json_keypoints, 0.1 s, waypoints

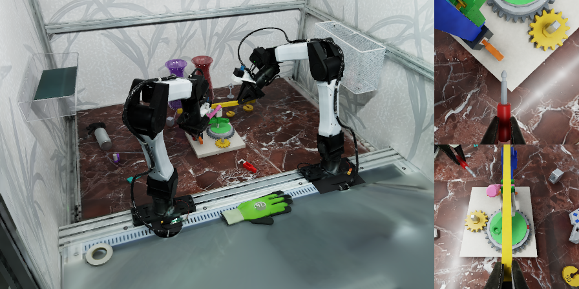R 346 -90 152, -3 75 -66, 100 3 -1, 10. L 229 129 111, 26 -14 -96, -71 -70 -9, 12. Camera -805 397 861, 76 -26 -60, -32 -95 0
{"right": {"points": [349.0, -179.3, 231.8, 330.7, -90.2, 152.2, 360.5, -89.2, 151.9]}, "left": {"points": [197.9, 146.2, 225.5, 217.4, 118.2, 109.3, 240.1, 140.7, 112.2]}}

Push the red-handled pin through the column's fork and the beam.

{"right": {"points": [349.1, -179.4, 230.9, 336.0, -90.0, 151.3, 356.0, -89.4, 151.2]}, "left": {"points": [204.6, 114.5, 249.0, 250.2, 92.4, 139.7, 257.2, 111.1, 140.7]}}
